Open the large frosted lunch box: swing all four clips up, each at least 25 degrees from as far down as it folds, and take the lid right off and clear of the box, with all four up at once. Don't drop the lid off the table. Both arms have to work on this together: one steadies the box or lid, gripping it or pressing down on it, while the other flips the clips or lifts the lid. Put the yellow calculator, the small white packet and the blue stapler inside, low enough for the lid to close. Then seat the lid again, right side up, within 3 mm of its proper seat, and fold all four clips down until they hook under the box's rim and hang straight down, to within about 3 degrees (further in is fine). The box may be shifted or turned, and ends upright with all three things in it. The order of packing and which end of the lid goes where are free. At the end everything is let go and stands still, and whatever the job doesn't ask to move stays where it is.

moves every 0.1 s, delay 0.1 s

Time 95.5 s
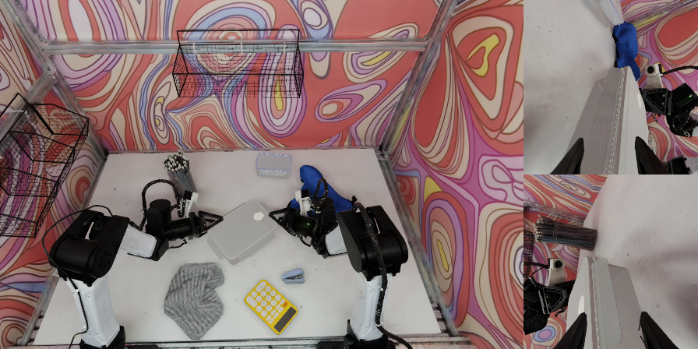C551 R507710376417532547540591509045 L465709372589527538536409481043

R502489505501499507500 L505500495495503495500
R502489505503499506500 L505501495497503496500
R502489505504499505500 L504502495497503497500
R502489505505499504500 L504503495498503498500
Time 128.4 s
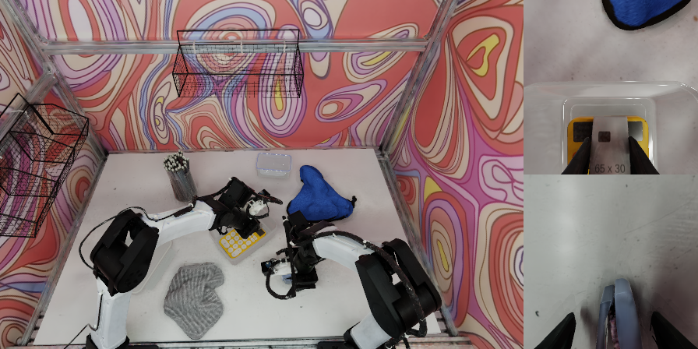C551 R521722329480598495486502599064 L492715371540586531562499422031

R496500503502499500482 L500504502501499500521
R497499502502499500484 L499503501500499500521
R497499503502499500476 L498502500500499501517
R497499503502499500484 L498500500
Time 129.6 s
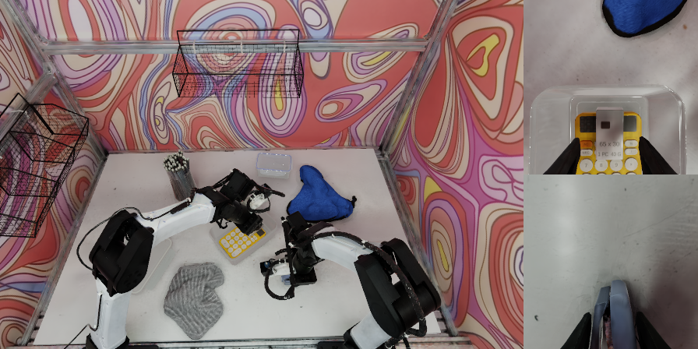C551 R521720329481598495488503599037 L492704371539588529562498422050

R480440521505515502490 L435448487501489496500
R473437526505517502490 L419465483500486497500
R465445531502519501490 L412481477499484500493
R461455534499520500490 L413486476500483501493
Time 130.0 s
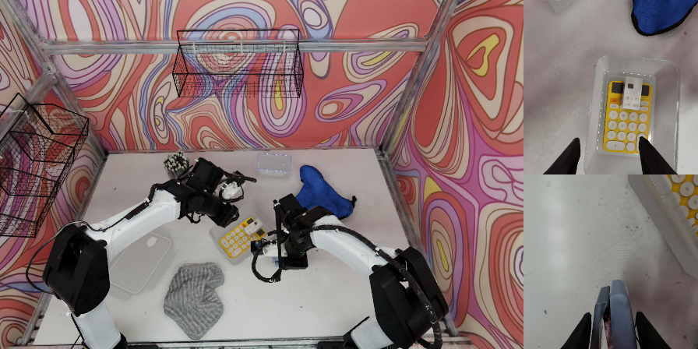C551 R510700339474596507501493600037 L467692368536586535573497432048

R457472536495521498490 L421484478501482501492
R455480538494522497490 L427481480503482502500
R456490538494521496490 L439482484503484502500
R458496537494520496490 L448486486502486502500
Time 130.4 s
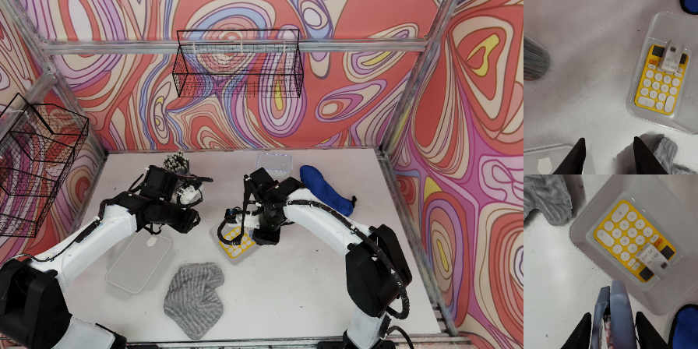C551 R492692353475597508518496598037 L443688362528586542585498448041

R468505531494518495490 L463492489501489502500
R476511524495516495490 L474495491501492501500
R489512513496511496490 L486496493501496501500
R496510507498507496490 L492495495
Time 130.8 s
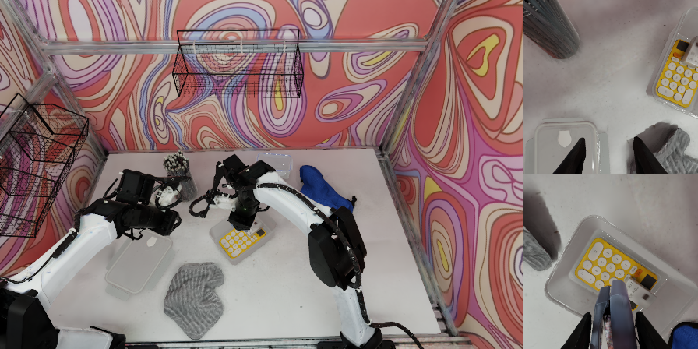C551 R481696362479598506532501595037 L433687360524586545590498456041

R501504503499504497490 L496494497
R500499504 L498494497
R500498504 L498494496
R501498504 L498494497
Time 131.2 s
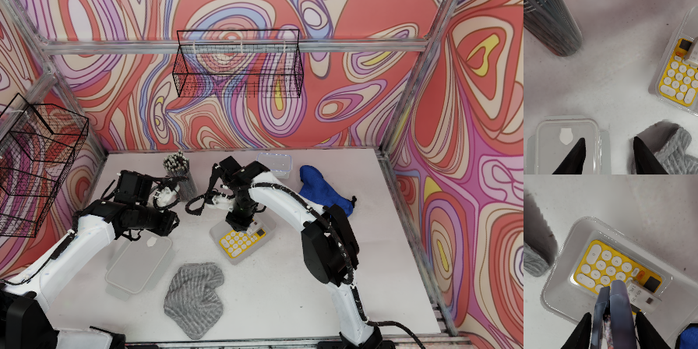C551 R481697362481598505535502594037 L433687360524586545590498456041

R501499503 L498496498
R501499503
R501499503
R500499502
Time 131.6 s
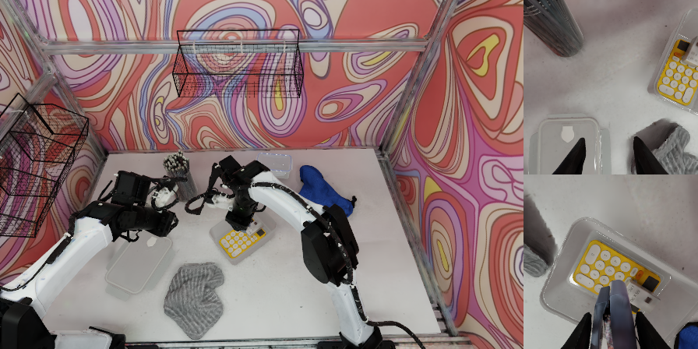C551 R481697363482598506536501593037 L433686359524586546590499456041

hold
hold
hold
R496501497 L500495498
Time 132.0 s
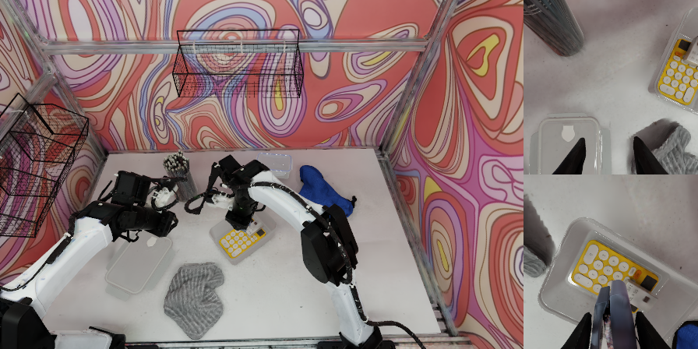C551 R481697363482598506536501593037 L433686359523586546590499456041

R491502494501501501490 L498491496499500500500
R488502492 L490486489501498499500
R487503492 L483481484505497497500
R492508497 L476484482514499492500
R496514501501501502490 L474497480519502488500
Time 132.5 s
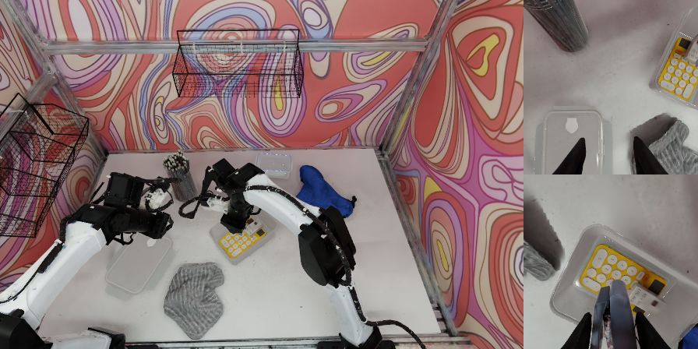C551 R477697360482598506536500593037 L427682355523583551592499460041

R499525503 L475510481523505487500
R500535503 L479511488527508488500
R499536504 L480508493530509492494
R498536504 L479505496532510496494
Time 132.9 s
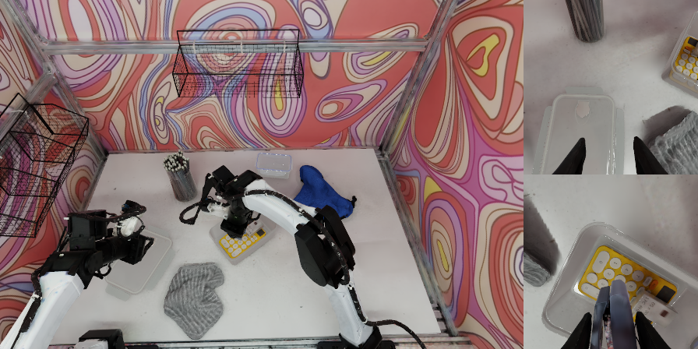C551 R478705359483598505536501593037 L414691345528570565593496464038

R498532504 L477505498531509500495
R499528503501500501490 L475507498530509503500
R499520504 L473509499526508505500
R499515503 L472510500523508507500
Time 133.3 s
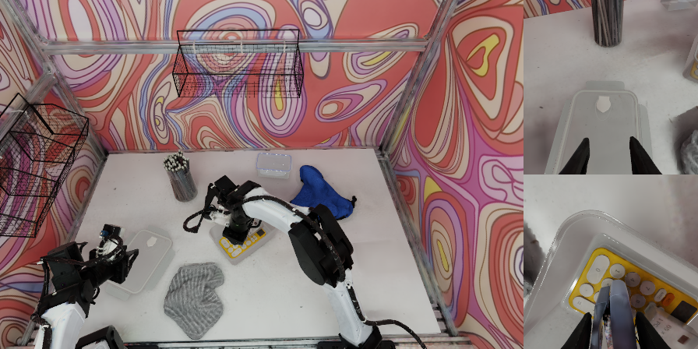C551 R478714359483598506536501593037 L402699341526555580594503467034

R501511501 L471511502517509504495
R502509500 L470515502512509501495
R503506500500500500516 L471515504506509495500
R503504500500500500516 L472511507504510492500
